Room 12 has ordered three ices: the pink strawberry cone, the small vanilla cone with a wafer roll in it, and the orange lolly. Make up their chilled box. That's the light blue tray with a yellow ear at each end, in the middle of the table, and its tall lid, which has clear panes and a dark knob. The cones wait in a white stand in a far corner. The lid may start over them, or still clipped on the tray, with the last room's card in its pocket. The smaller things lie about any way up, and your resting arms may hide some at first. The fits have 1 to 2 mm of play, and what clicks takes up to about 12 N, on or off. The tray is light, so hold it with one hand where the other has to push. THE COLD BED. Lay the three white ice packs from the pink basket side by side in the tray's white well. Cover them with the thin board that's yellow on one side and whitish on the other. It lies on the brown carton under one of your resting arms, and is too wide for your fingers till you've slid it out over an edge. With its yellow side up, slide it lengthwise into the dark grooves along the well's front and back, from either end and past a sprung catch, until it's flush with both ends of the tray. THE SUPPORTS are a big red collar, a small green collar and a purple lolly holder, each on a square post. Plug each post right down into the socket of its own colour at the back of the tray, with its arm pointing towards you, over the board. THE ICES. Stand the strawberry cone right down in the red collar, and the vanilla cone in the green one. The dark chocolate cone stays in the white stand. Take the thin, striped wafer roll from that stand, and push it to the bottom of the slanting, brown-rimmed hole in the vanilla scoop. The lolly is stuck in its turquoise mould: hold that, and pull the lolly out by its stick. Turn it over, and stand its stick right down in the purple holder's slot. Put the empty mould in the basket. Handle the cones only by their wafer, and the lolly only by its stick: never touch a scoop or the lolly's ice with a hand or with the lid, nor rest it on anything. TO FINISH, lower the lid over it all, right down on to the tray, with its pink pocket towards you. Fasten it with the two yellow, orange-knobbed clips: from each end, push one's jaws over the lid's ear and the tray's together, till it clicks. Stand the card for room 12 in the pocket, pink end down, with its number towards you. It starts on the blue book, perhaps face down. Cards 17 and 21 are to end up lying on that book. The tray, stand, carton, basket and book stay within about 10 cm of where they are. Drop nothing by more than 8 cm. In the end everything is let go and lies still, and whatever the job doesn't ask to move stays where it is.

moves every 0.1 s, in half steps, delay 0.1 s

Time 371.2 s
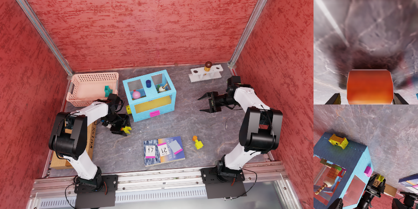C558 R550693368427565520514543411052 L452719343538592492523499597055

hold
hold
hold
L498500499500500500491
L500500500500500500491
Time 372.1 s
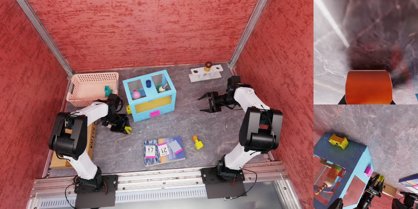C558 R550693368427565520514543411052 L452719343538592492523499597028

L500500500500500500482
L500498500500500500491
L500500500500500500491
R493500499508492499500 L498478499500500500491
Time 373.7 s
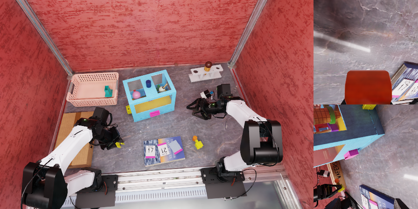C558 R535694360421557522557582495056 L448705319540591503581463545028

R452478493601442496500 L546476493553586501490
R452478490601442496500 L555474511554586500490
R451474491602442497500 L561474526557586499490
R449474490604444498505 L571472549561586495490
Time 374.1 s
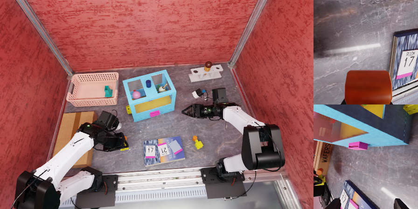C558 R528693357416550522554572543056 L456703315543590503590457499028

R450474488604444498505 L582468568565586493490
R452474487605446500500 L590462592567586490490
R452472487605448500500 L596458605568586488490
R450472486606448502500 L588460608564578487490
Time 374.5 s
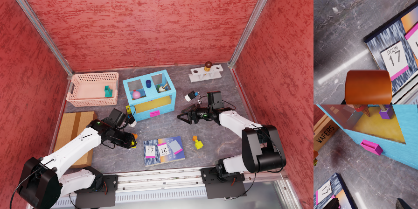C558 R522693354412544520541547578060 L465703320545589503582460460028

R450472486607450504500 L580462602560572486490
R450472486609450505500 L562464586548556487490
R450476483606452505500 L550466568541544487490
R450478483605454507500 L537468547530530488490
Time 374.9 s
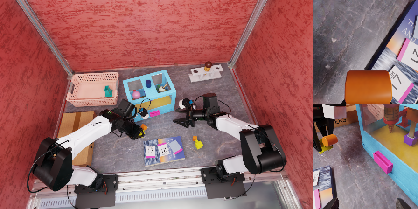C558 R514691351408535516517499599060 L475702333549587505563469428028

R451482481603454508500 L527470534524520489490
R454484481605456510500 L522472527519514489490
R452482480607458511500 L521472525516510490490
R453482478607460514500 L520472523516508490490
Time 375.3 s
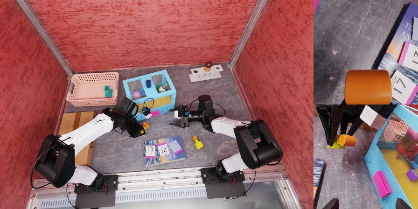C558 R507691348404527510496455589060 L476702334549587506558472424028

R453480475606460515500 L520472523514506488490
R456480478603462516500 L517474521513506490490
R458480476602464517500 L512482514508504493490
R463482478589470517500 L507488508505502497490
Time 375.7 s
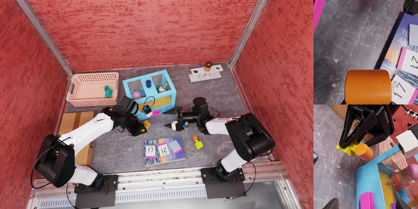C558 R500690345402519501485420558060 L478699337553584509554474420028

R467482481579474517500 L503496502
R476482486563480514500
R482484488550486512500
R488484493534490509500
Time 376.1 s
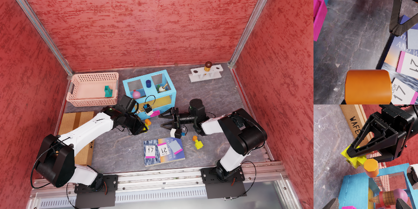C558 R496690343401514496485406529060 L479698338554584509554474420028

R491488495521494506500
R495492496512496504500
R495494496507496503500
R495496496507496503500
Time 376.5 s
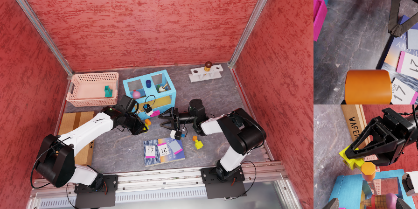C558 R496689342401513496486404522060 L479698338554584509554474420028

R495496496505498504500
R496496499
R497496498
hold
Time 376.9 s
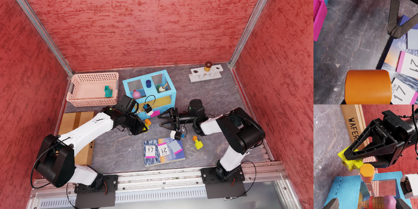C558 R495688342401512495488403519060 L479698338554584509554474420028

hold
hold
hold
hold
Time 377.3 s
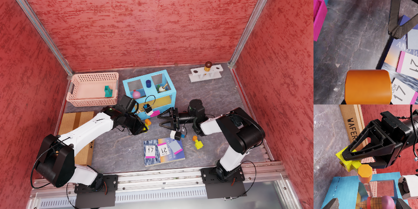C558 R495688342401511495488403519060 L479698338554584509554474420028

hold
hold
hold
hold
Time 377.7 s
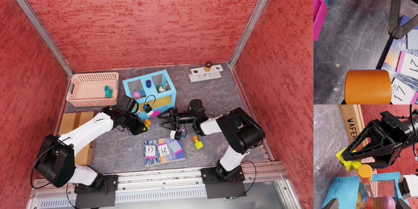C558 R495688342401511495488403520060 L479698338554584509554474420028

R486506499497500498500
R470508496495500496500
R458508498
R459502506
R468496515501504498500
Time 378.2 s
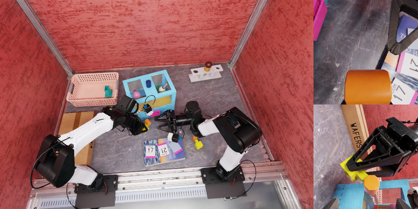C558 R490690339401513492485404523060 L479698337554584509554474420028

R472492516
R475492516
R476494514
R480496515
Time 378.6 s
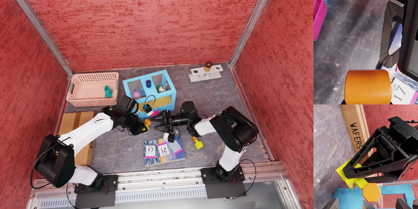C558 R486691339401514492485404523060 L479698337554584509554474420028

R480492515
R479492514
R478492511
R483490512
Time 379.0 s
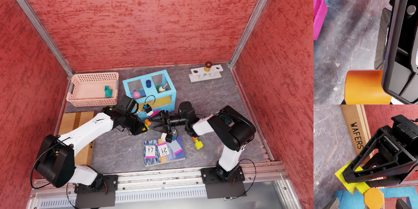C558 R484692339401515492484404523060 L479698337554584509554474420028

R489488514
R493486515505504504500
R494486513505504504500
R494486513505502504500
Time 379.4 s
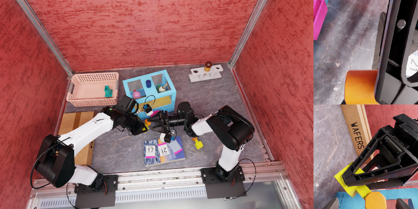C558 R483692339401515492484404524060 L479698337554584509554474420028

R494486513
R494488511
R497492507
R500498503
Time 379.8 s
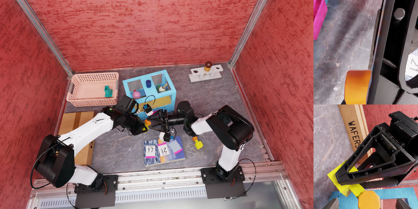C558 R482690340401513493485404522060 L479698337554584509554474420028

hold
hold
R502500501500502500491
R502500501500500500491
R502500501500500500482
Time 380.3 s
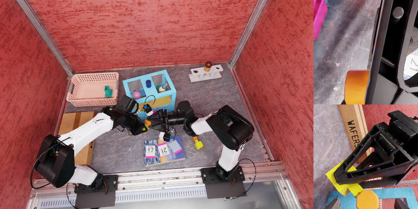C558 R482690341401513494486403522053 L479698337554584509554474420028

R500500500500500500482
R500500497498500499482
R500500500498500499482
R502500501500500500482
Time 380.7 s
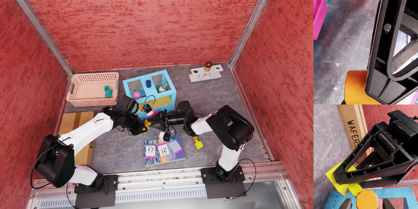C558 R482690341401513494486403522025 L479698337554584509554474420028

R500500500498500499484
R500500500500500500485
R500500500500500500491
R500500500500500500491
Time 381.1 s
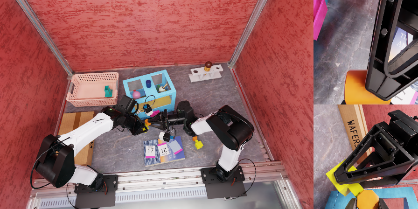C558 R482690341401513494486404522021 L479698337554584509554474420028

R500500500500500500491
hold
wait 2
L500500500500500500523
L500500500500500500523
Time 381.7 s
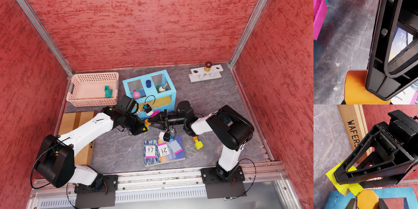C558 R482690341401513494486404522021 L479698337554584509554474420033

L500500500500500500517
hold
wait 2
L490486497
L480472497
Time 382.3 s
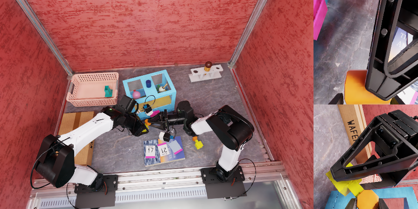C558 R482690341401513494485404522021 L479698337554584509554474420049

L471454495
L465438495
R514496483493504497490 L474440497
R528494468484510495490 L481450495
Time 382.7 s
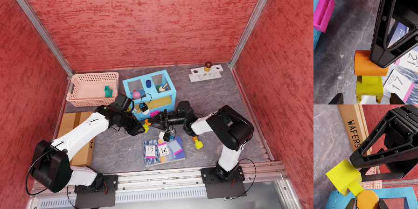C558 R482690341401514494485404523021 L473691337553584511557475421049

R573492456466524488490 L491472493498506499500
R606490454452534487490 L497484495497506498500
R636502486438542484490 L502486497498506496500
R651520523428548481490 L504484501501504496500
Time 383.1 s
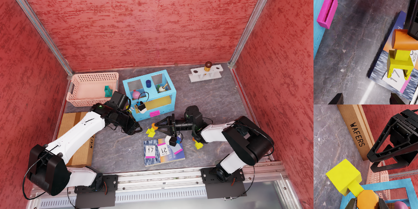C558 R494687334401517503485408537021 L471690336552585510556475421049

R647546559423544482490 L506484505502504494500
R639564563418536483490 L508484506502504494500
R621566573421530490490 L506486505504504495500
R604552581430526498490 L505492504
